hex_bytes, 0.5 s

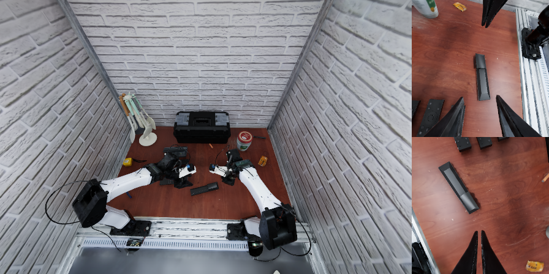R 96 801 357, -31 93 20, 30 -11 95, 6. L -95 806 344, 71 70 5, 17 -11 -98, 55. Camera 932, 0 77 64, 100 1 0

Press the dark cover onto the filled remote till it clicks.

94273E9E599F620445EE781A7C557B75CC6F88867D
